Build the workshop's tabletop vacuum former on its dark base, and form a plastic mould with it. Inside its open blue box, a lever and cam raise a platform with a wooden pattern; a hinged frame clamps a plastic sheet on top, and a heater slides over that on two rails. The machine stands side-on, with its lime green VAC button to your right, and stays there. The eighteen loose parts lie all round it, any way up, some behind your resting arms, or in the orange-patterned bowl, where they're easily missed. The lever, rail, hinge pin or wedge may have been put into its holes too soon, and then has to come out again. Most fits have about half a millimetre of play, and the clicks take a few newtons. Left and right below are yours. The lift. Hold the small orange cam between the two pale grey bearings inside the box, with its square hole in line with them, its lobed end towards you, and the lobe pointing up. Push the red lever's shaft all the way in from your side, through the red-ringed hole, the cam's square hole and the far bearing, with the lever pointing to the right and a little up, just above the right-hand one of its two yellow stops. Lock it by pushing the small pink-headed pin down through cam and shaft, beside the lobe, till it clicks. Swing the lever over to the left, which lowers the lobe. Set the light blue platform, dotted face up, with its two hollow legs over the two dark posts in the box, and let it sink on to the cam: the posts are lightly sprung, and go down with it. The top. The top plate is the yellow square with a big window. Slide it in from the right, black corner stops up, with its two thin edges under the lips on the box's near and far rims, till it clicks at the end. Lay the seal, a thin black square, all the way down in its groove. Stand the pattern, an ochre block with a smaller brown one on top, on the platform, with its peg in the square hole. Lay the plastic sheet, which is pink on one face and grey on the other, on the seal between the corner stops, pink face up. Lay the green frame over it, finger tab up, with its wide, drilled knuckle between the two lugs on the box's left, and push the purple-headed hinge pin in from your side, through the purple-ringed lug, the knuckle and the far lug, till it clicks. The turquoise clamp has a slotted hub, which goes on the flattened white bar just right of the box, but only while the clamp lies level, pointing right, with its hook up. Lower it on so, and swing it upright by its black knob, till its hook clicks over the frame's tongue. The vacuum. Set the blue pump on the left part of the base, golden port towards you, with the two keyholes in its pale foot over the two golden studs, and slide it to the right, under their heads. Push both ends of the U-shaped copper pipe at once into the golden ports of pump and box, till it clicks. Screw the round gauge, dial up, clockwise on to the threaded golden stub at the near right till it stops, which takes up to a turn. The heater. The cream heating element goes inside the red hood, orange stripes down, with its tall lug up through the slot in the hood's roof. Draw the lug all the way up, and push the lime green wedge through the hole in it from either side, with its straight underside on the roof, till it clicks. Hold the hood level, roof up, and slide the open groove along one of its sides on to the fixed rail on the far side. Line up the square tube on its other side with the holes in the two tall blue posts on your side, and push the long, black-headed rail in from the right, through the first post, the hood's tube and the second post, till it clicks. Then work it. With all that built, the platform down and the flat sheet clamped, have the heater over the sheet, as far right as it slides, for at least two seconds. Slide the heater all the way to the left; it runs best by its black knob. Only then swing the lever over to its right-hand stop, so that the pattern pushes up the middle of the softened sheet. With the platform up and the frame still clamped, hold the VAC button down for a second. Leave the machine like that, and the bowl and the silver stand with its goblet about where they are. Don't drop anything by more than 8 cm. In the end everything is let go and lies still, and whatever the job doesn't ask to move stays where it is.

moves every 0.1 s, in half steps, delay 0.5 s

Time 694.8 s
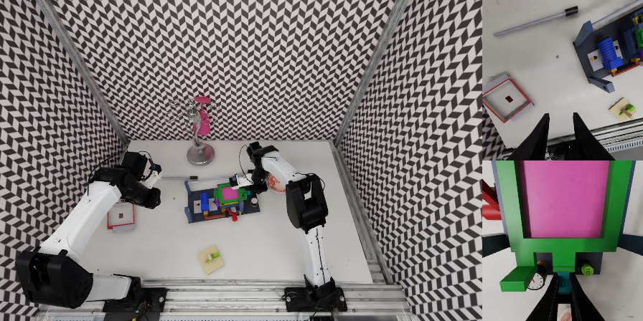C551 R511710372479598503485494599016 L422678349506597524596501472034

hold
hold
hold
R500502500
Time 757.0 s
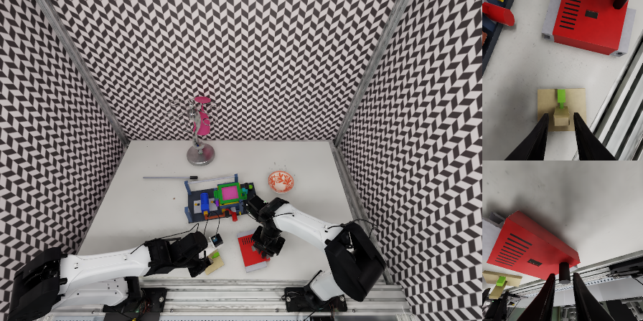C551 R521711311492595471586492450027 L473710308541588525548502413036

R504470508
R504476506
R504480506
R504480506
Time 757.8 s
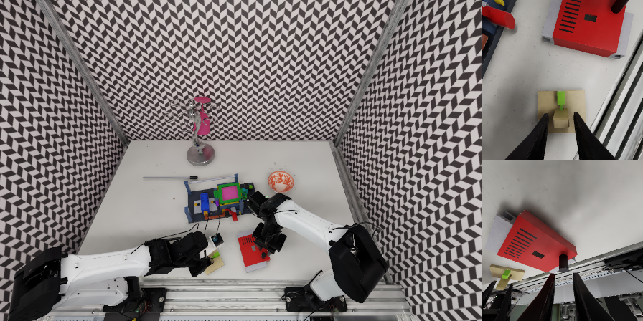C551 R522707312492595470586491450027 L473709308542587525548502413036

R502498501
hold
hold
hold
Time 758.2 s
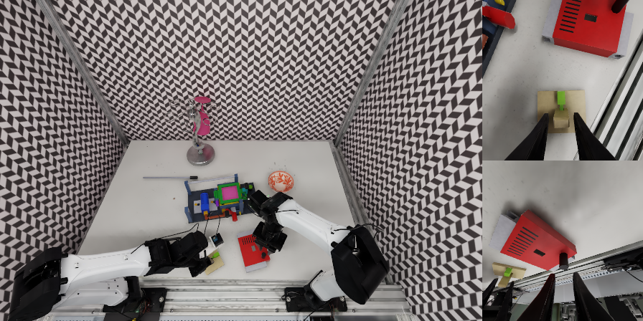C551 R522705312491595471586493450027 L473709309542587525548502413036

L502498501501500498493
L500498500501500498493
hold
hold
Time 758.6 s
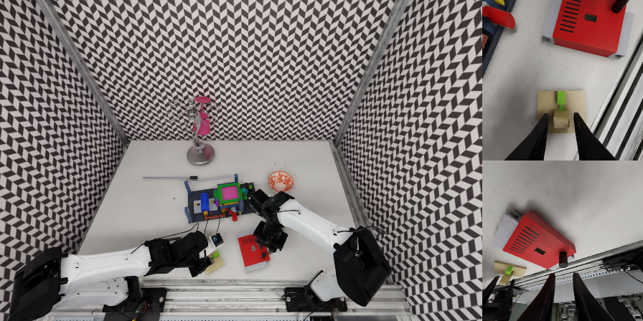C551 R522704312491596472587493451027 L473709309542587525548502413036

hold
hold
L500500500500500500494
L498500499500500500494
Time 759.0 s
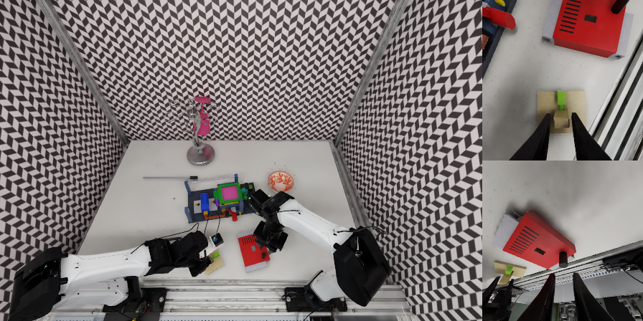C551 R522704312491596472587494451027 L473709309542587525548502413030

hold
hold
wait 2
L498502499499500502494
L498502499499500502494
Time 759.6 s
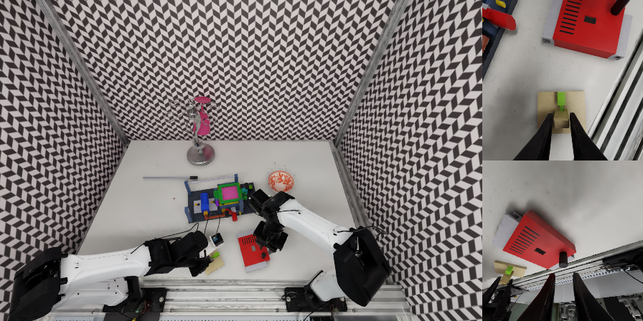C551 R522704312491596472587494451027 L474709309543587525548502413025

hold
hold
hold
hold
L498502499499500502490
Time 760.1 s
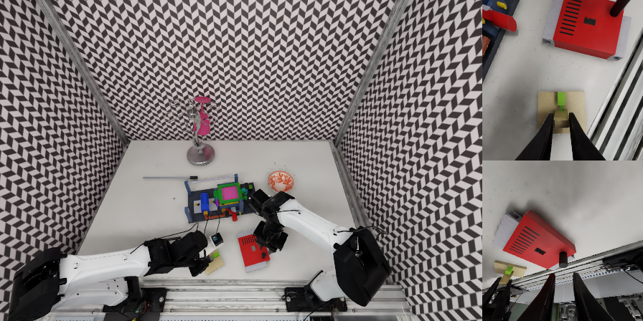C551 R522704312491596472587494451027 L474709309543587525549502413021

L498502499499500502490
L498502499499500502490
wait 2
L499488497
L499472496
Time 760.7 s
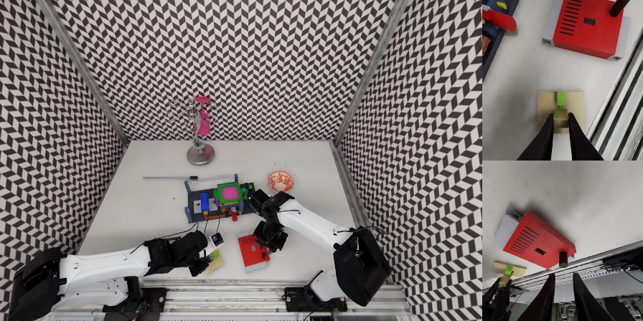C551 R522704313491596472587494451027 L474709309543587525548502413020

L501458496
L504446499
L504440501
L502444501
L501460498
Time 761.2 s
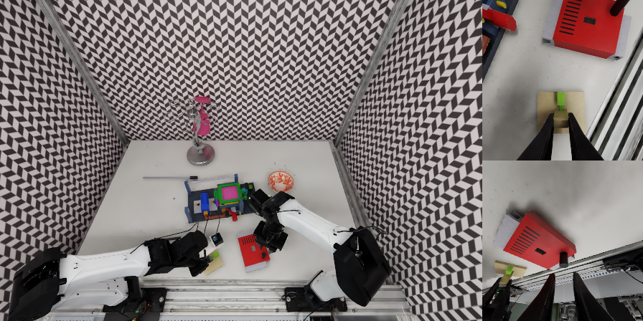C551 R522704313491596472587494451027 L473709309542587525548502413020

L501476498
L501488498
L503490499
L506486500502500494490
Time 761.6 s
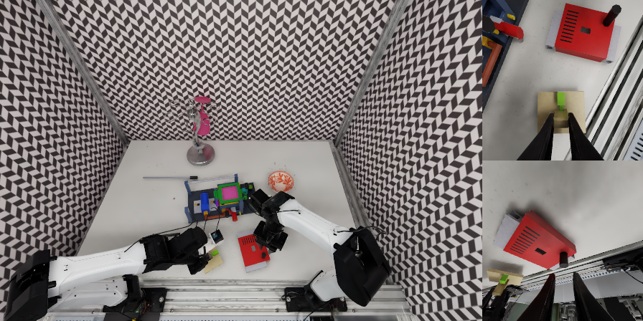C551 R522704313491596472587494451027 L473702309542587525548502413020

L508486501503500492490
L508486501503500492490
L508490503
L508494503
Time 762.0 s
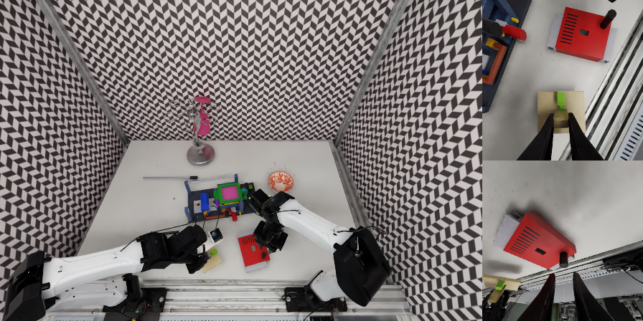C551 R522704313491596472587494451027 L473700308540588524548502413020

L506496502
L506496502
L506496502
L504498501
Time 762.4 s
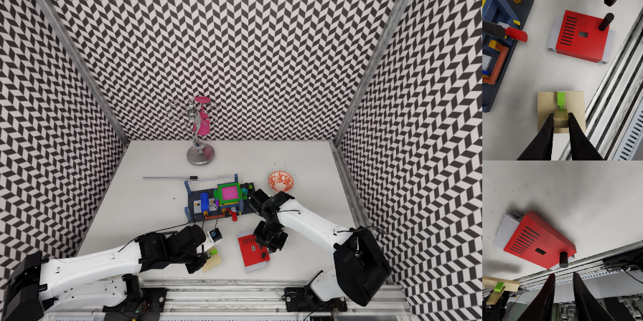C551 R522704313491596472587494451027 L473698308542588525548502413020

hold
hold
hold
hold
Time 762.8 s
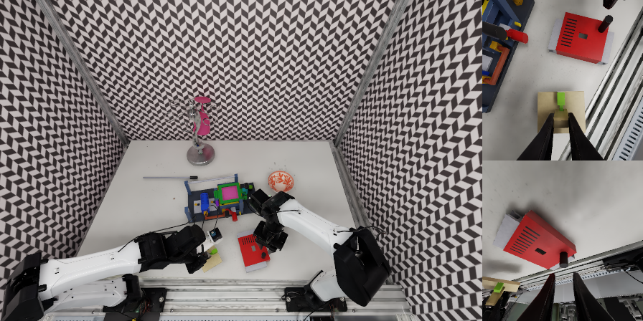C551 R522704313491596472587494451027 L473698309542587525549502413020

hold
R480492504490510509500 L505486510
R462482506481518519500 L512472521499498502490
R446474509472524526500 L520452534
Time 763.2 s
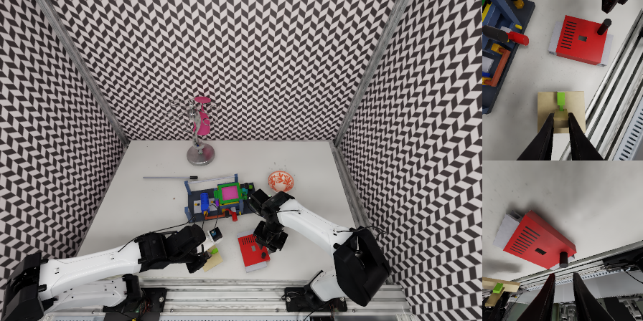C551 R522704313491596472587494451027 L473698309543587525549501413020

R440470507469526529500 L522446541
R439466505466526533500 L513452542497502509490
R440462503464528532500 L506458538496504511490
R441458505461528533500 L499472529494506513490
R442456508459528533500 L496480524494506513490
R445452513459528534500 L490498509494506513490
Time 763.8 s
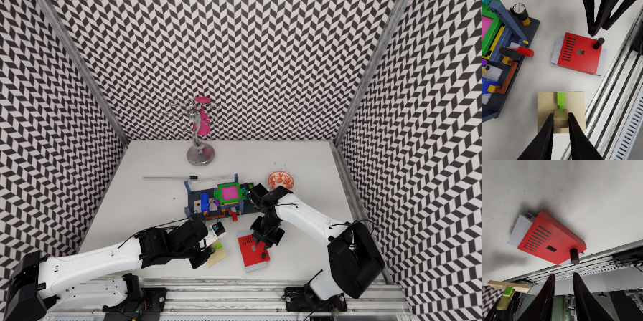C551 R517702316481593467583497444027 L478691312546585527550501413020

R446450515459526534500 L487510500494506511490
R449446520460526537500 L486518493494506511490
R452446522460526537500 L487518495495504509490
R465456509468518527500 L489516496495502509490
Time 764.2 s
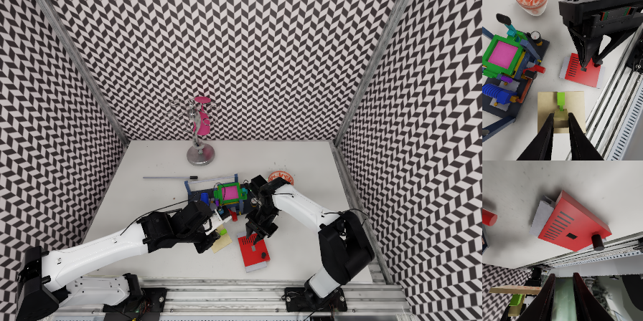C551 R508698320463583459575501434027 L482680320546584529551502414020

R470458509470516526500 L490516499495502509490
R471460509471514524500 L492514499496502507490
R475464512473516524500 L494510500
R480470510475514519500
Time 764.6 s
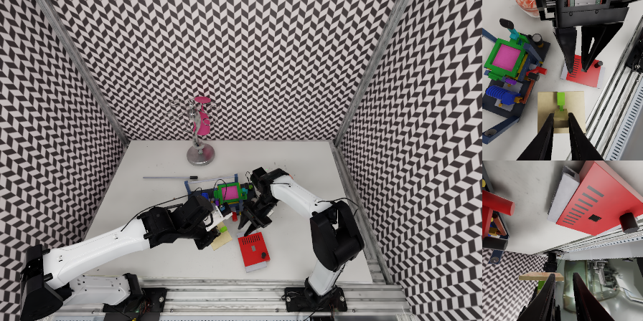C551 R500692325445569454565501424027 L482679321545585528549502413020

R478478497480508514500
R475486493485504512500
R474492489488504511500
R474498489490502509500
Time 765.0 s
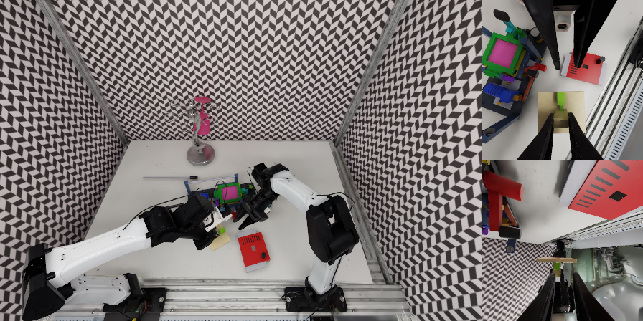C551 R496687329433557452559500419027 L481681321542587526549502413020

R474500485491502508500
R475504481489500507500
R481504481490500505500
R487500483492500506500
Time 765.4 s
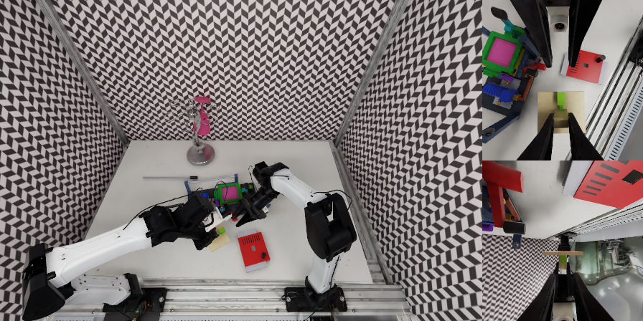C551 R494685330428551452555498416027 L480681321542587525548502412020

R491500484492500506500
R493498483492500506500
R493496483492500506500
R496496482492498506500
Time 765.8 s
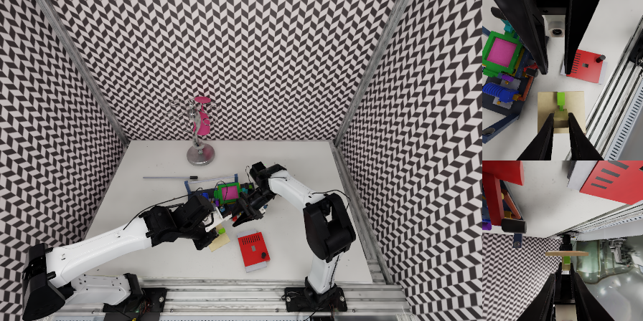C551 R491686330427549453554498416027 L480681321542587525548502412020

R494494485494498504500
R497494490
R500496494
R501498496
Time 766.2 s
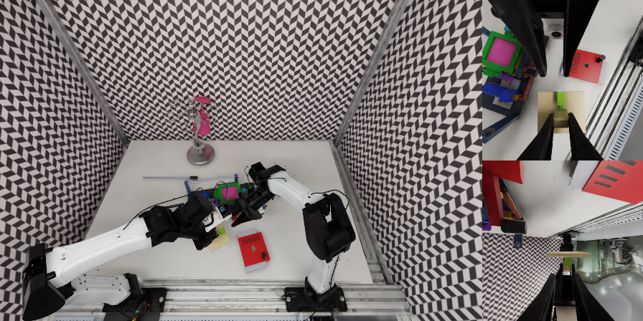C551 R490686330427549453553498415027 L480681321542587525548502412020

hold
hold
hold
hold
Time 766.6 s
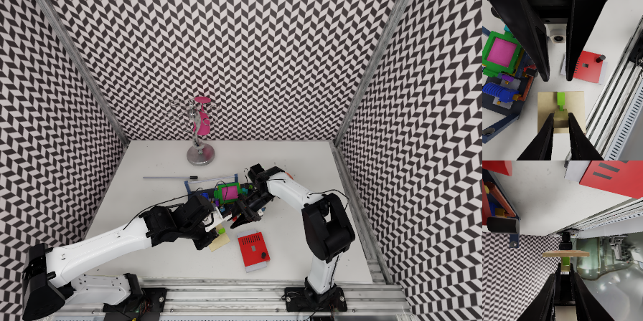C551 R489686329426546451554497416027 L480681321542587525548502412020

hold
R494504494
R487508487
R487508489
R483506494
R482504502
R481506500
R486504504
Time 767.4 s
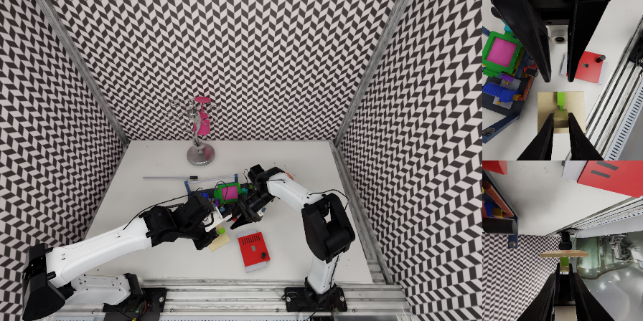C551 R489686327426545450554495416027 L480681321542587525548502412020

R486504504
R486504504505502504500
R485504501
R483504500
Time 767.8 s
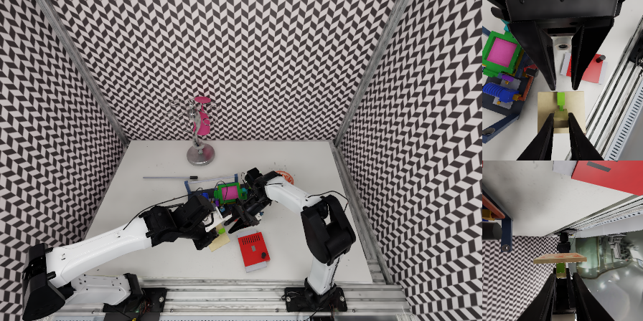C551 R487688325427545449555494416027 L480681321542587525548502412020

R485500506505502504500
R489498507505502504500
R493496508
R496496507
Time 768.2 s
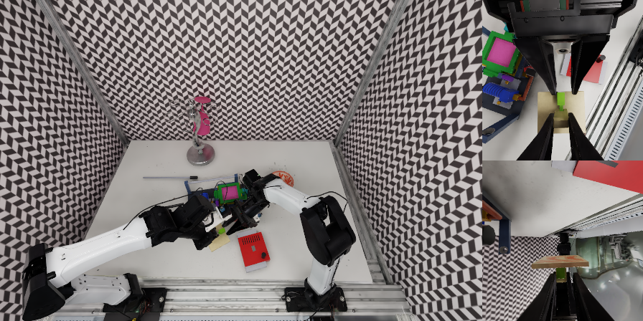C551 R486689324427545449554494416027 L480681321542587525548502412020

R496496507
R496496507
R496496505
R497496503
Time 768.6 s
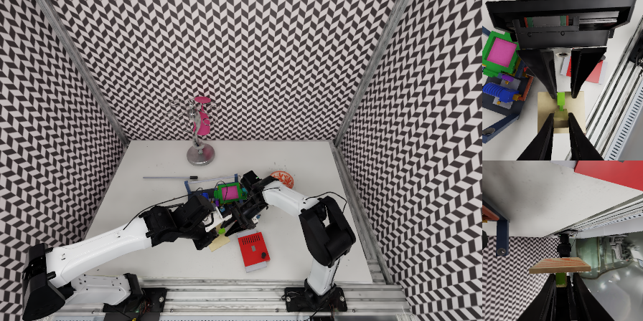C551 R484690323426545450554495416027 L480681321542587525548502412020

hold
hold
hold
hold
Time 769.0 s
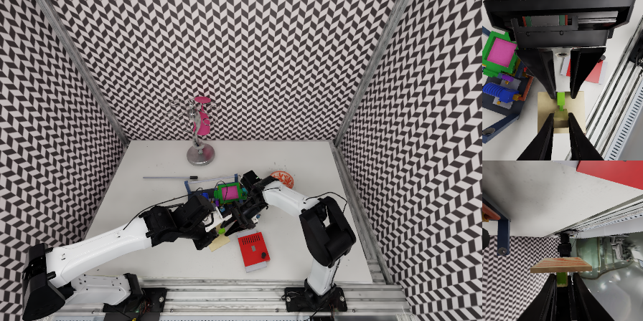C551 R484690324426545450554495416027 L480681321542587525548502412020

R498502499
R496502499
R494504498
R494504498
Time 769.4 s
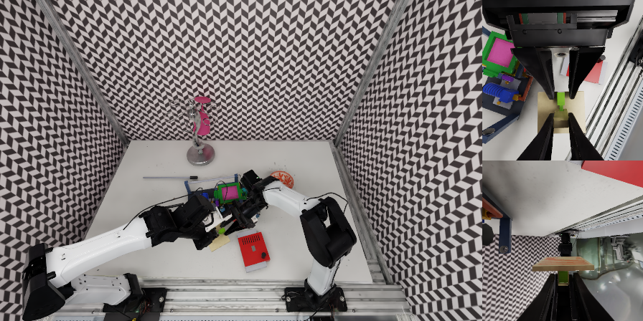C551 R484689324426545451554496416027 L480681321542587525548502412020

R496504501
hold
R499504502499500497494
R500504500499500497494
R500504500
R501504503
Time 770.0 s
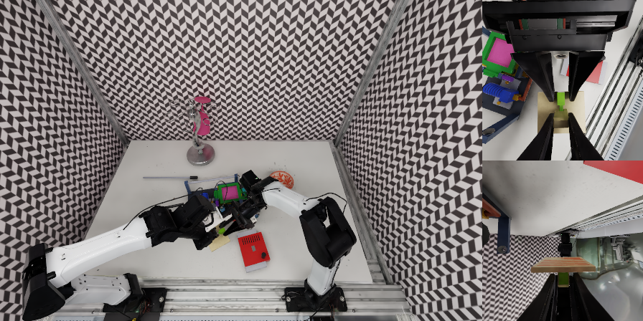C551 R483689324426545451554497416027 L480681321542587525548502412020

R501504503
R501502503
R501502504500500500493
R501502503500500500493
